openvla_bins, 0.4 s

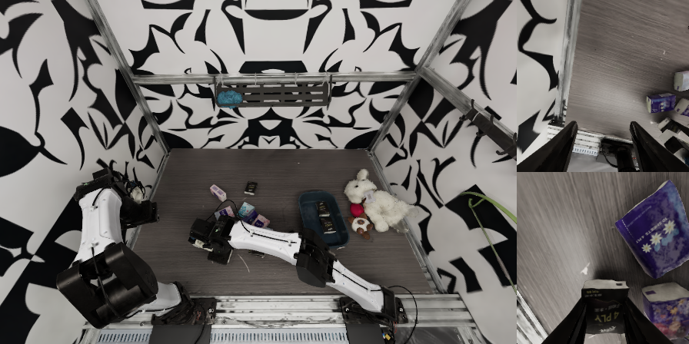R -139 304 743, -17 58 79, 25 -75 61, 37. L -388 170 685, -2 51 86, 97 -21 15, 67. Camera 801, 0 -63 -78

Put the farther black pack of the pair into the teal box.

155 89 96 126 150 160 88 128 128 128 128 128 128 199
